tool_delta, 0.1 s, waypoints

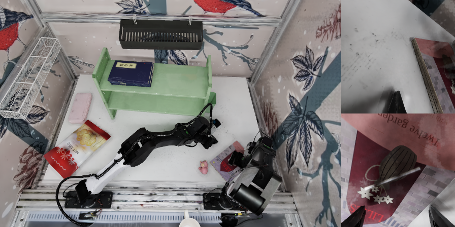R 343 956 315, -15 98 11, 86 18 -48, 81. L 256 964 455, 81 59 6, 36 -40 -84, 0. Camera 978, 1 84 55, 100 -2 0

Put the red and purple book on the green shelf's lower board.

R496500504500499500501 L495499502501499499500
